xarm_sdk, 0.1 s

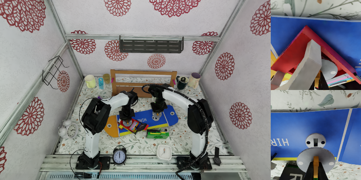R 309 -106 91, -3 -2 -100, 20 -98 1, 8. L 259 109 46, -20 -2 -98, 20 -98 -2, 8. Camera -140 60 876, 64 -1 -77, 0 -100 1
right.set_servo_cartesian([309.0, -105.8, 91.4, 179.4, 1.9, 11.5])
right.set_gripper_position(68)
left.set_servo_cartesian([258.9, 108.9, 45.7, -178.8, 11.5, 11.9])
left.set_gripper_position(70)

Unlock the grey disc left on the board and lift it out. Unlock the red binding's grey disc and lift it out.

right.set_servo_cartesian([314.9, -104.7, 92.4, 179.7, 0.4, 11.1])
right.set_gripper_position(0)
left.set_servo_cartesian([266.1, 104.2, 71.9, -179.1, 8.4, 10.7])
left.set_gripper_position(0)
